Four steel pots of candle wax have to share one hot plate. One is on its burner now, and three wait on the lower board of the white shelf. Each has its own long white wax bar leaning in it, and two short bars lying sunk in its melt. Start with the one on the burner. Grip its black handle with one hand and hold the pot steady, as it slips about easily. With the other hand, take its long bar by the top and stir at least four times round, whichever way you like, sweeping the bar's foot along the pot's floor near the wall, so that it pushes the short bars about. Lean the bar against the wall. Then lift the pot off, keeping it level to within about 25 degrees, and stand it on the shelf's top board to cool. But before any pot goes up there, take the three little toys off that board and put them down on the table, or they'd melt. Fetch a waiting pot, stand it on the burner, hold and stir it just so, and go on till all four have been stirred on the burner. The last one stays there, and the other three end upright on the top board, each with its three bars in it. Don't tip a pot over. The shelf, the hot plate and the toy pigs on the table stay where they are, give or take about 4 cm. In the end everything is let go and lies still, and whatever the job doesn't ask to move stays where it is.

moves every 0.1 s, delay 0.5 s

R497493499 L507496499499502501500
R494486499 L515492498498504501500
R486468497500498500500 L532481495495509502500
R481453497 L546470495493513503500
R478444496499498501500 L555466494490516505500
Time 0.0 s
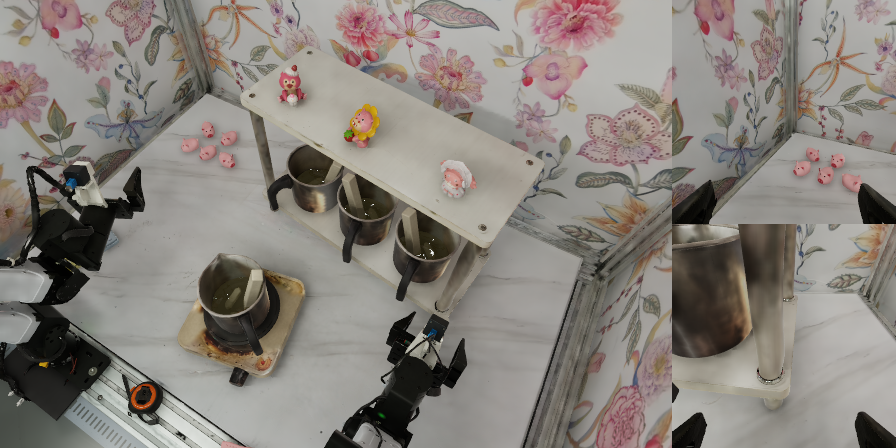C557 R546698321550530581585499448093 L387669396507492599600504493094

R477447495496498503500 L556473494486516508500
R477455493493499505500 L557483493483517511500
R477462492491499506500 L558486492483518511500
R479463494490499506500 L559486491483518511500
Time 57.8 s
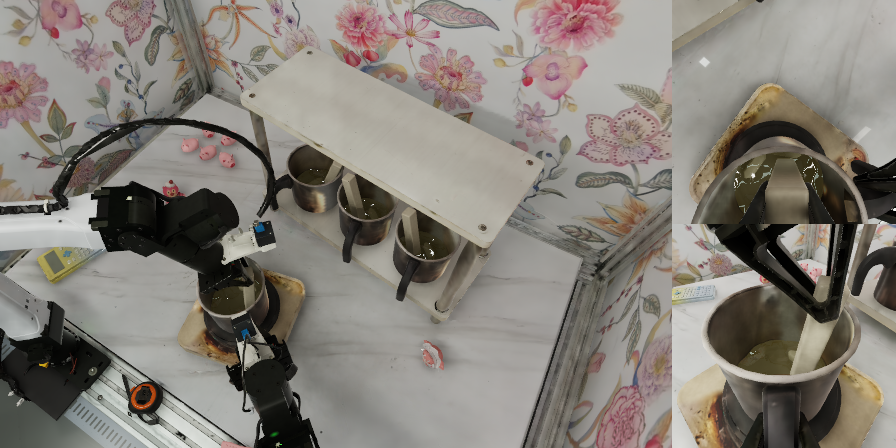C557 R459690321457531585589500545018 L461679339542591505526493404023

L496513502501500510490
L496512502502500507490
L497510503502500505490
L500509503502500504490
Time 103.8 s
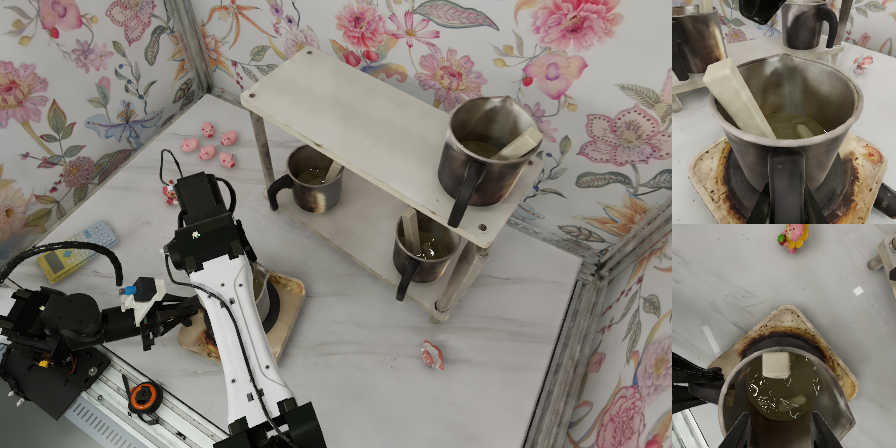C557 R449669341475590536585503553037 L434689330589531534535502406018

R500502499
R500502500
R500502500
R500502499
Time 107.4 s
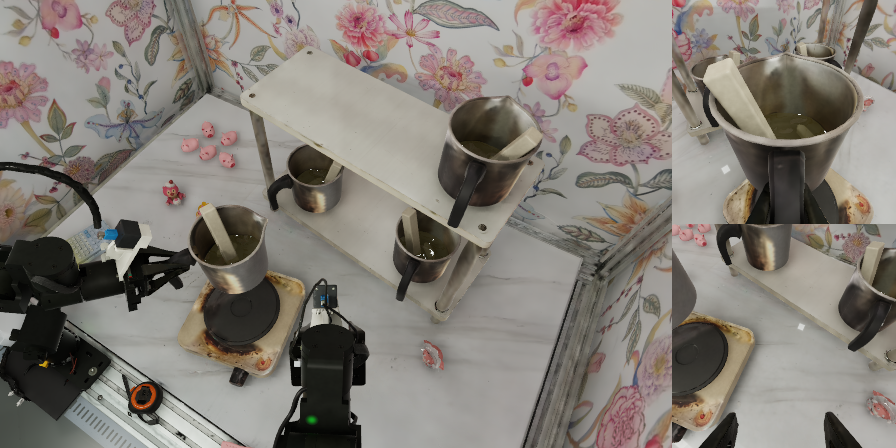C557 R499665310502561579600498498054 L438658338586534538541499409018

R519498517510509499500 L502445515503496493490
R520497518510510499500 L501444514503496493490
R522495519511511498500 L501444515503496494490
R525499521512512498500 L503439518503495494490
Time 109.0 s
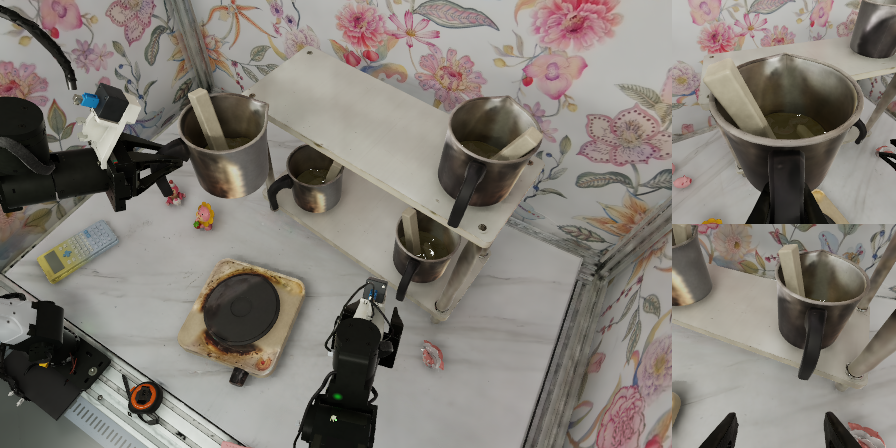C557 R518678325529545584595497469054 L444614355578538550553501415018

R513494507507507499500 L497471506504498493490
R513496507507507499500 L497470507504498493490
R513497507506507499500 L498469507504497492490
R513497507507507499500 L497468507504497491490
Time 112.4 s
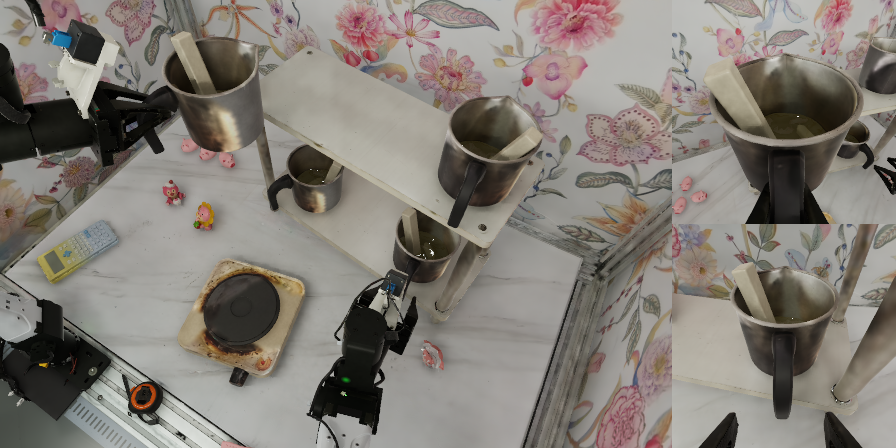C557 R527683332542538583589499455054 L444599362576532556558502419018

R511490521506500497495 L532494531502503495490
R511491521506500497495 L533496532502503496490
R510489522507499497500 L533498531502503496490
R508489520507499498500 L533498530502504496490
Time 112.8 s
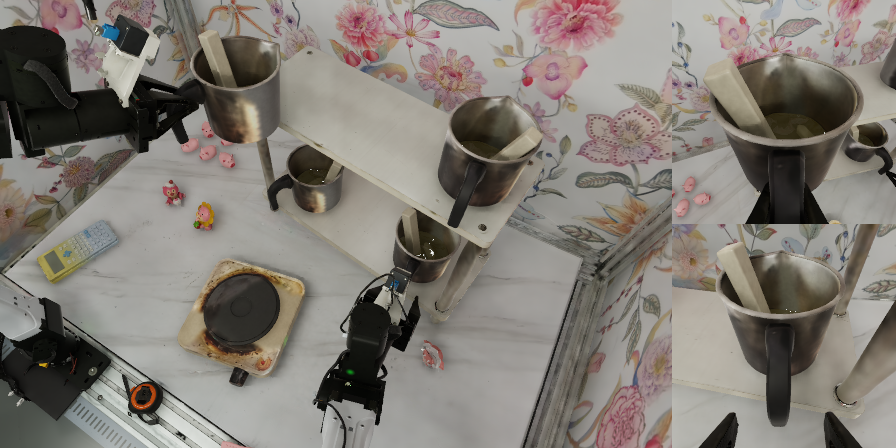C557 R529686335543538582589499454054 L451604372574537556559502420018

R507487517506499498500 L532498530502504496490
R506486515506499498500 L529496527501504496490
R505487513505499498500 L524501520501504496490
R504489511505499498500 L519508513501504497490
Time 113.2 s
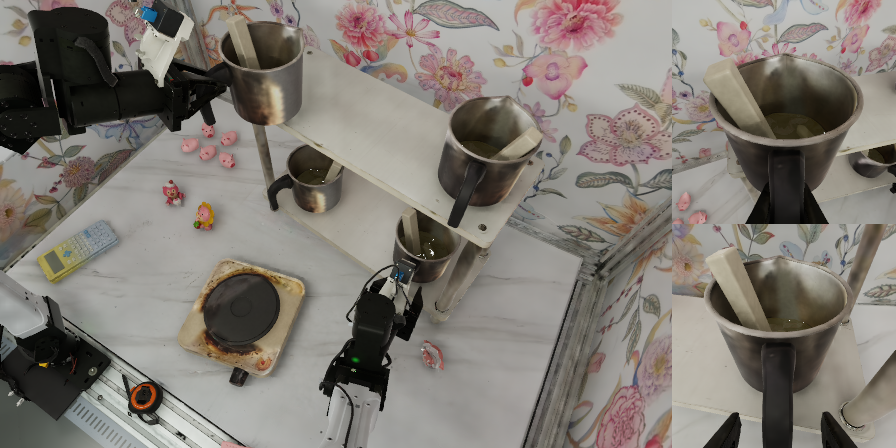C557 R532688340544537582588499453050 L460605384574535557561502420018

R502490508504499498500 L512513504501504498490
R502489507504499498500 L510516501500503499490
R502489506503499498500 L507517498500503499490
R501490506503499498500 L502509495500503498490
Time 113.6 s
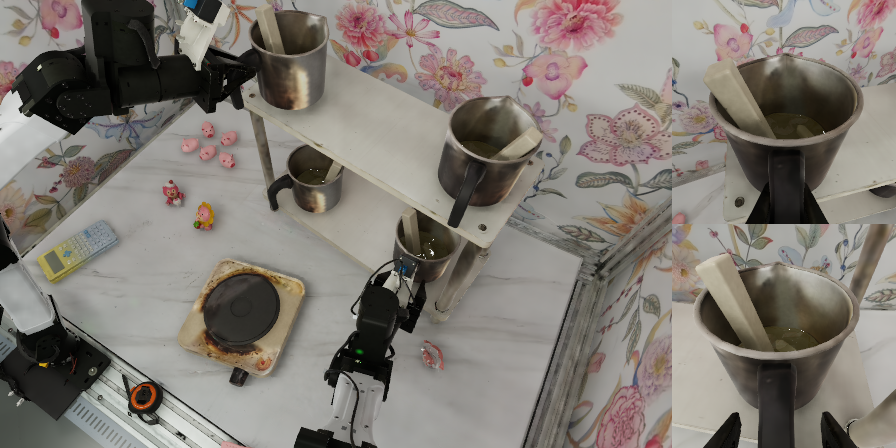C557 R534688343545534582588500452050 L468608395574534557560502420018

R501490506503499499460 L499507493
R501491505503499499460 L498505492498503501490
R501494504502499499468 L498505493498503501490
R501496502501499499483 L498505492498503502490
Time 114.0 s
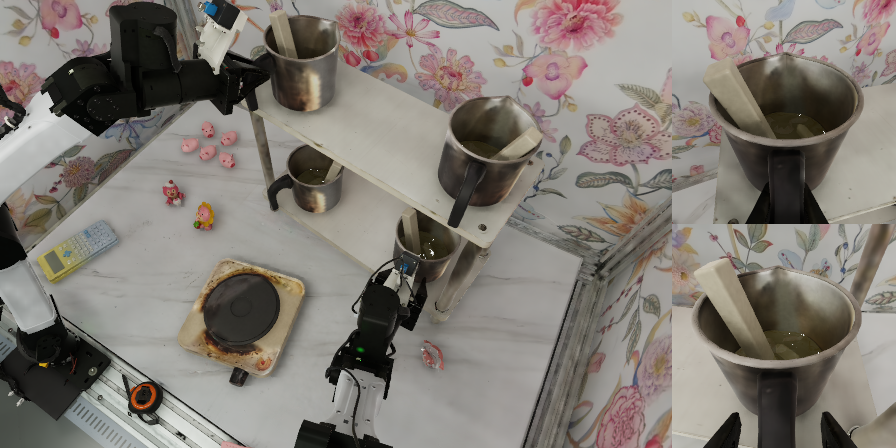C557 R534688344545534583588500452050 L472613398575533557560502420018

R501496502501500499483 L498505492498503502490
R501496501501500499483 L498505492498503502490
R500491502 L498504493498502502490
R499487502 L498504494498502502490
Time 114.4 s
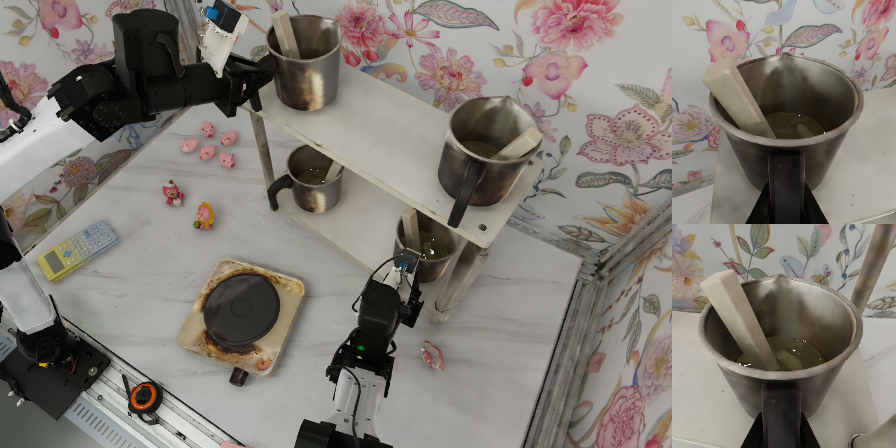C557 R535687345545532583588500453018 L472614398576531557560502420018

R499484502 L499505496
R499485501 L499505496
R498483500 L499505497
R498480500 L499505499
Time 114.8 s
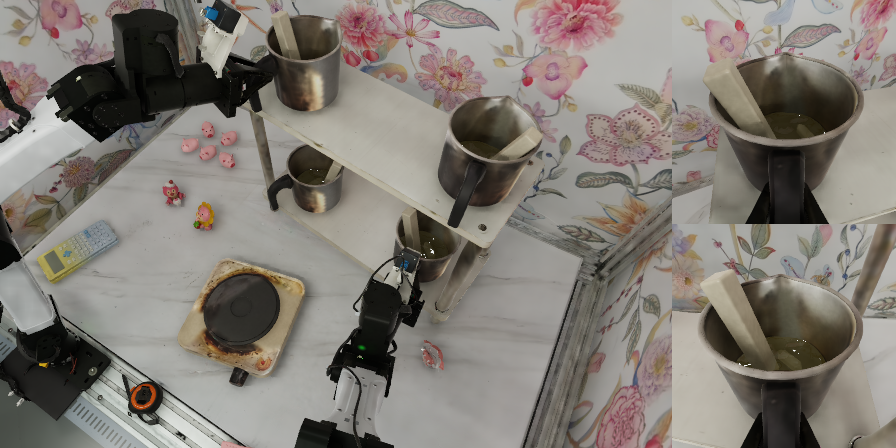C557 R535686345545532584588500453018 L472614397576531556559502419018

R498477500503500500490 L500505500
R498475499504500500490 L501505500
R498475499504500500490 L501505500
R498476500505500499490 L500505500
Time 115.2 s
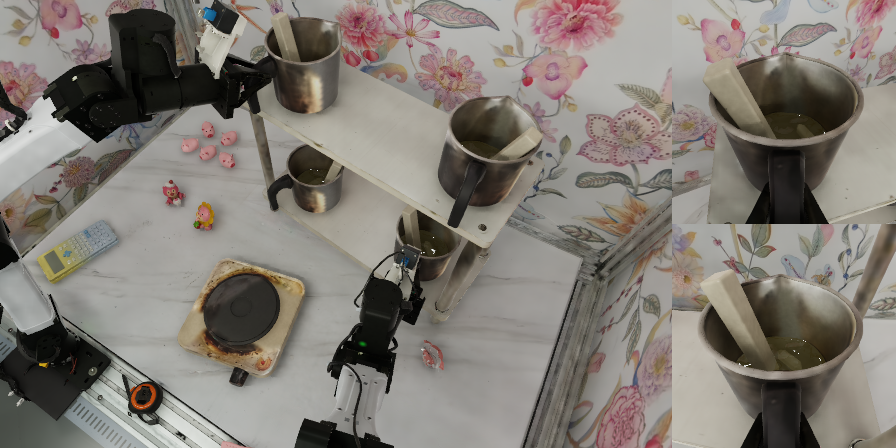C557 R535686346544533583588499453018 L472613396577532555558501418018

R498477500506500499490 L500505501
R498477500506500499490 L500505501
R499477500506500499490 L500505501
R499477500506500499490 L500504501
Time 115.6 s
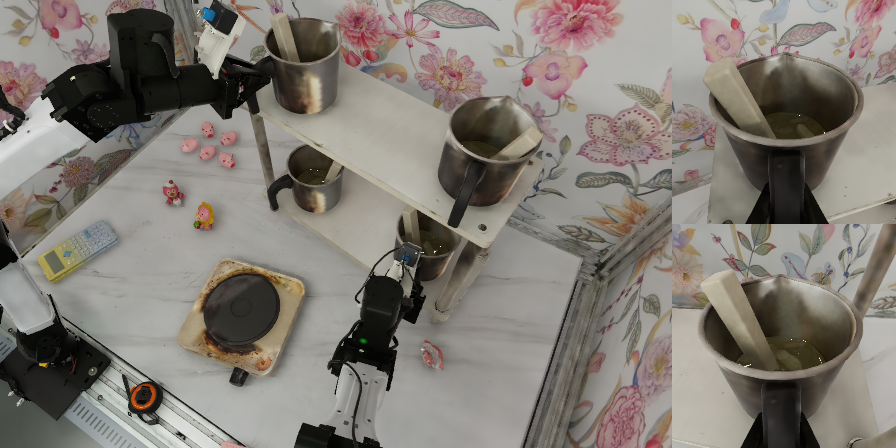C557 R535685346544536582588498453018 L471613396577532555558501418018

R499478501507500499490 L500504501
R500479503507501499490 L500504501
R500480504507501498490 L500504501
R501480505508501498490 L500504501
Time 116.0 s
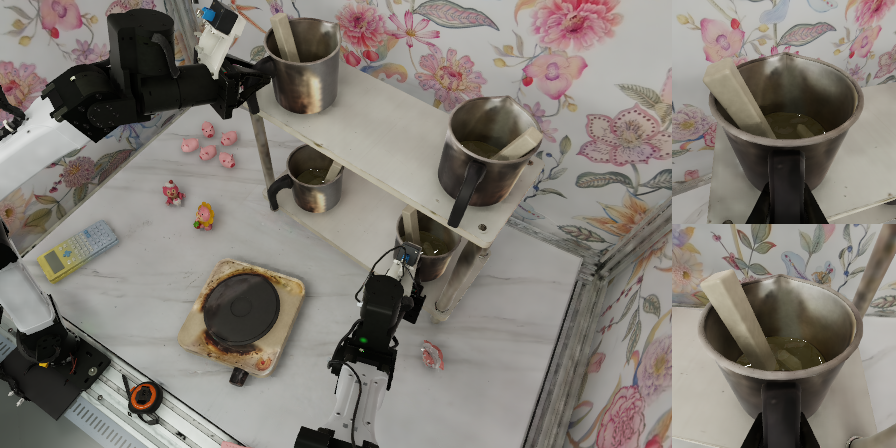C557 R535685346544537582588498453018 L471613396577532555558501418018

R501481505507501498490 L500504500
R501483504507501498490 L500504500
R502485504506501499490 L500504500
R502487504506501499490 L500504500
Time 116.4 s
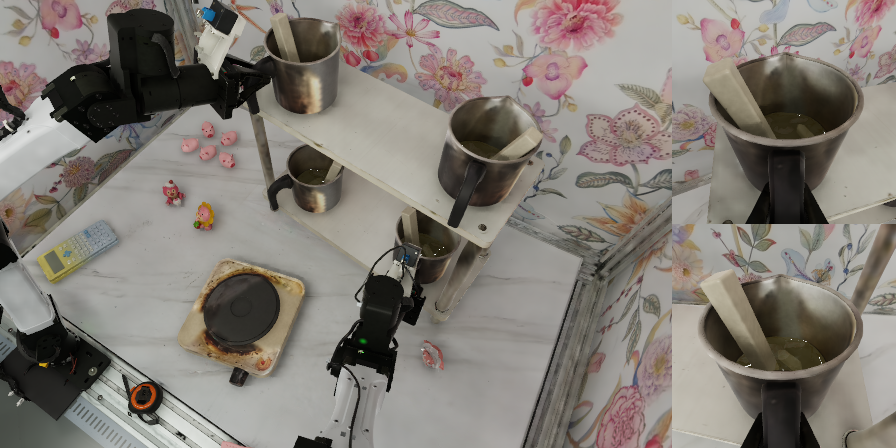C557 R534684345544538582589498454018 L471613396577532555558501418018

R502490503504501499490 L500504500
R502495501 L500503500
L500504500
L500504500
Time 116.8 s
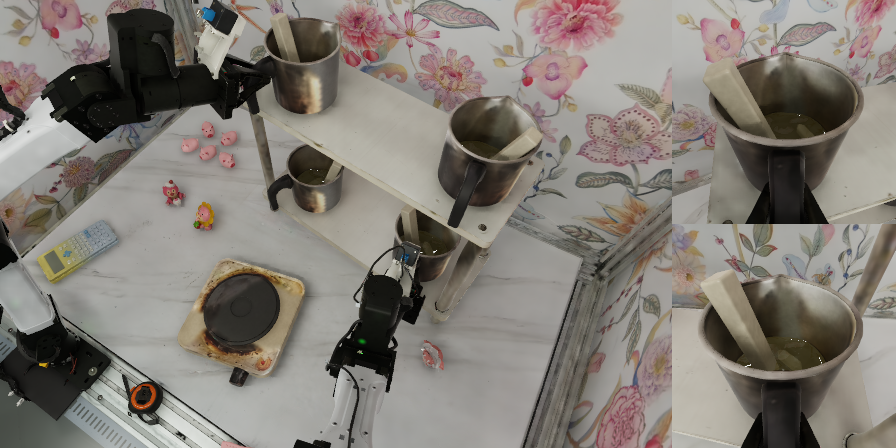C557 R534682345544535583589499454018 L471613396577532555558501418018

R500503500 L500503500
R500503500 L500503500
R500503500 L500503500
R500503500 L500503500
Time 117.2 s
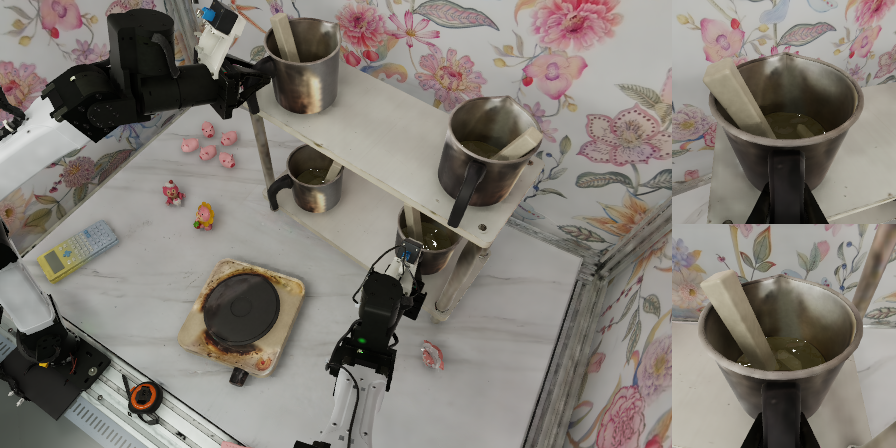C557 R535679346545531584588500453018 L471613396577532555558501418018

R500503500 L500503500
R500503500 L500503500
R500502500 L500503500
R500502500 L500503500
R497503496 L500503500499500500534
R494502492 L500503500499500500534
R485503481 L501502500500500500526
R477504470
R471509460 L495499496
R471514458496500501490 L488498492
R480519465494502502490 L487498491
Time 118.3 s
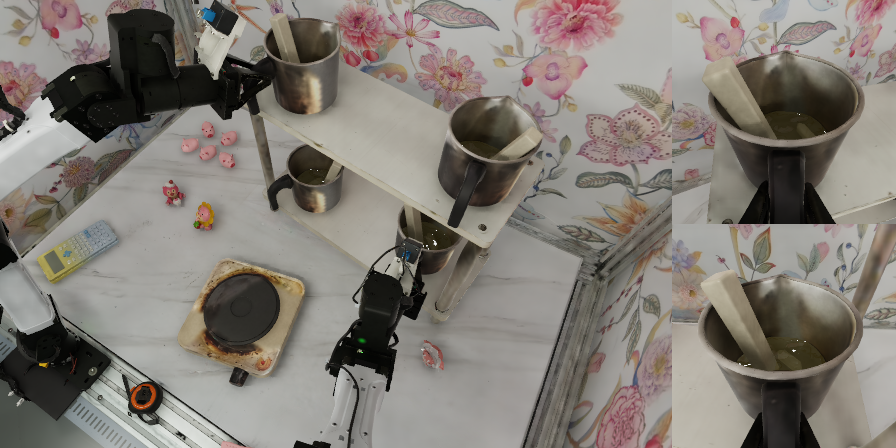C557 R535679346545531584588500453018 L471614396577533555558501418049

R483523467493502502490 L479493485
R485525467492503502490 L474493480
R482527464491503501490 L468494476
R488526472491503501490 L478494483
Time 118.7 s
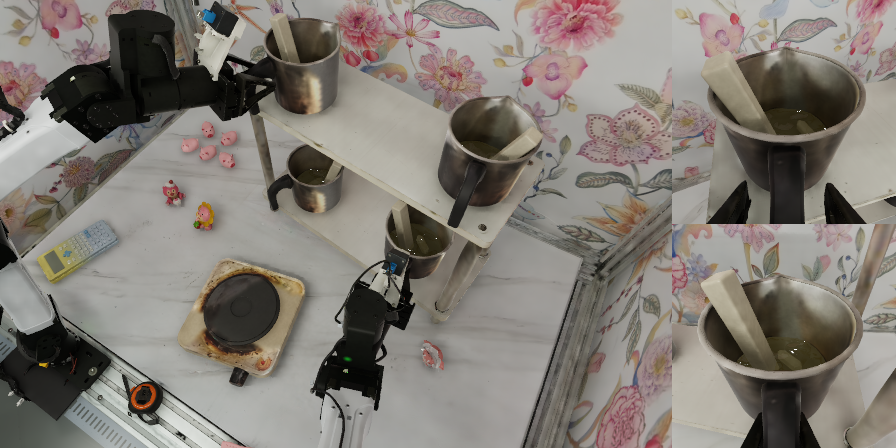C557 R526674338543525587589501455018 L470615395576534555558501418050

R487526474491502501490 L479498482500501500500
R485528473491501501490 L478507480499502502500
R479530468490500501490 L474516475498503505500
R484529475490500500490 L480513480498503504500
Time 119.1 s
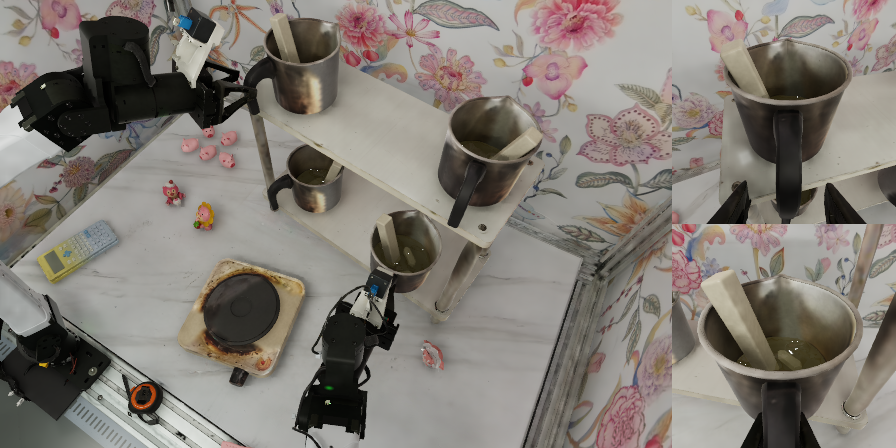C557 R519673329543524587589502455018 L461613389577533555558501418050

R483529480490498500490 L484516478498506506500
R479532484489497499490 L488527476498510508500
R471534483489494499490 L488541472496513512500
R478533486489495498490 L493534479497511510500
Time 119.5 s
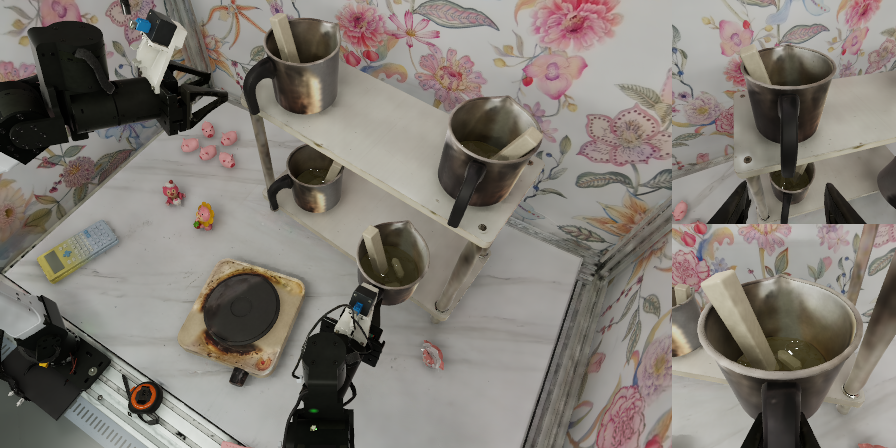C557 R512672323541524588590503457018 L452611383577533555558501418050

R479532489490494498490 L493530477497512510500
R478531492490493497490 L492532475498514510500
R471532494490490497490 L488540471497515513500
R464531495491486497490 L485542468496516513500
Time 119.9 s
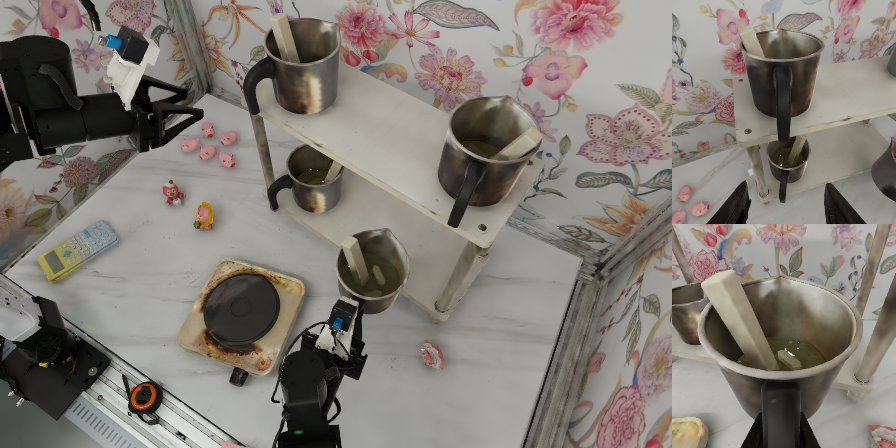C557 R503672320534524591593504464018 L445615375578537550553502415050

R463531496491485496490 L485541469496517513500
R462531497491485496490 L485542469496517513500
R460530499492484496490 L485543469496517514500
R459527499494484497490 L485543468496517514500
